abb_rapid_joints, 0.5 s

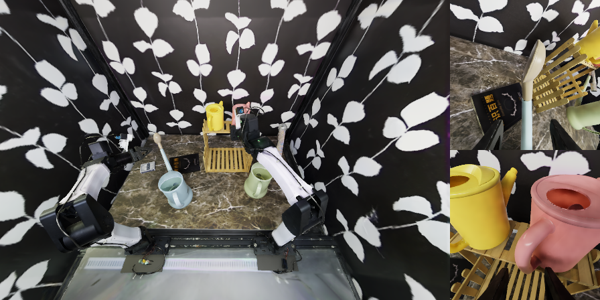R joints 25 95 95 -22 8 3, 478 -118 344, 89 25 -37, 27 -96 0, 41. L joints 28 88 69 -26 60 0, 395 350 244, 72 -60 -35, -31 -72 62, 50. Camera -55 -58 799, 64 -1 -77, 0 -100 1
T_ROB_R: MoveAbsJ [25.4,95.5,94.9,-21.7,7.6,2.7], vmax, fine, tool0;
T_ROB_R: g_MoveTo 40.8;
T_ROB_L: MoveAbsJ [27.5,87.9,68.8,-26.2,60.2,0.0], vmax, fine, tool0;
T_ROB_L: g_MoveTo 50.1;

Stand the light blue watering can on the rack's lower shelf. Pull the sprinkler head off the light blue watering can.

T_ROB_R: MoveAbsJ [35.1,85.3,85.6,-22.0,15.1,4.9], vmax, fine, tool0;
T_ROB_R: g_MoveTo 42.1;
